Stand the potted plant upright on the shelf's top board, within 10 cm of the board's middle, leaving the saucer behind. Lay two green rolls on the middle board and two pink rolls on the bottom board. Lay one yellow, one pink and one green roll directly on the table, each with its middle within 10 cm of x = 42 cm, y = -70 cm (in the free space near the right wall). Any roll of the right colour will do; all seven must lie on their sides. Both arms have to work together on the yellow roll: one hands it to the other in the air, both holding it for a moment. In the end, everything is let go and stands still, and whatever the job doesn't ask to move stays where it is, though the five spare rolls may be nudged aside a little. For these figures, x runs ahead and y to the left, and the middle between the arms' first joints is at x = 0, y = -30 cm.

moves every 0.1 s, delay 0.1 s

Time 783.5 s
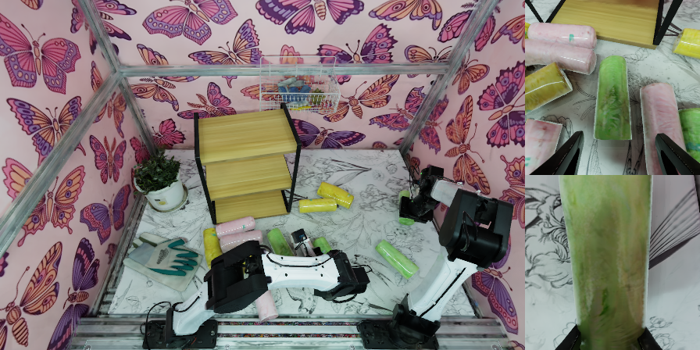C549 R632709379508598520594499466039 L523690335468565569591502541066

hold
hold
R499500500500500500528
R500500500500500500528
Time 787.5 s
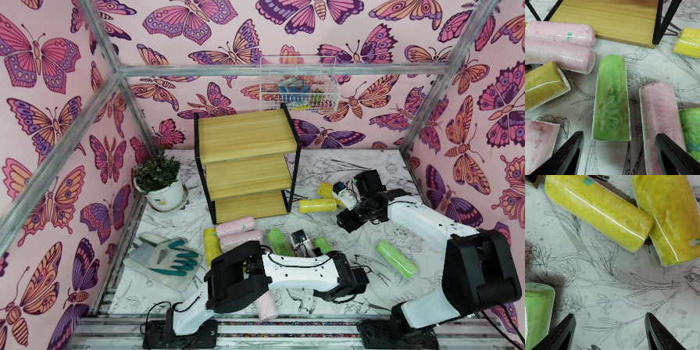C549 R567693368481592534578494562065 L523693335468565569591501541066

R470489499508484503500 L494528510
R471489499508485503500 L493531511
R476490499507488502500 L496524509
R480491500506490502500 L499519508
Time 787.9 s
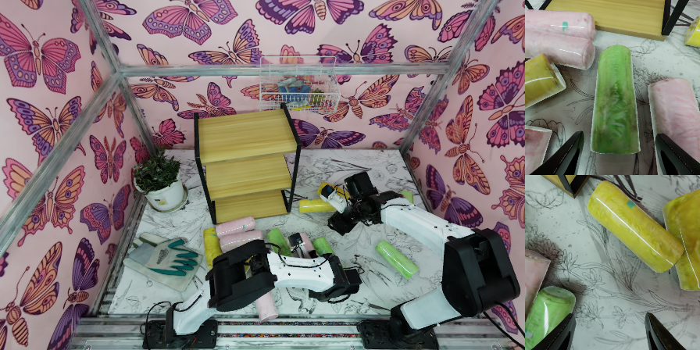C549 R559693367475590534570493571065 L521701337467565569591502541066

R483492500505491502500 L499516507
R484492500505491502500 L497515507
R485493500505492502500 L496515506
R486493501504493502500 L496513506
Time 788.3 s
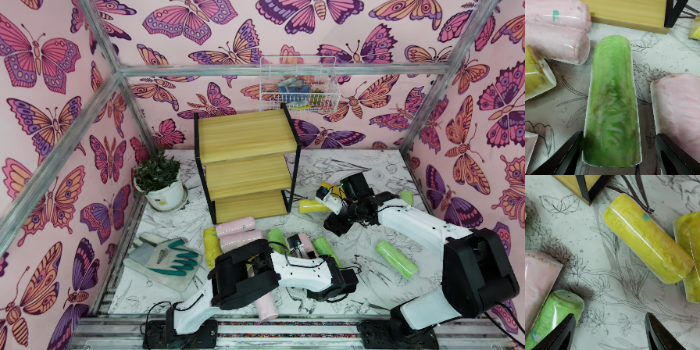C549 R556692367472590535566492575065 L521705338468565569591501541066

R488494501504494502500 L496510505
R488494500504494502500 L496510505
R488494501504494502500 L496511505
R487495500504493502500 L495512505
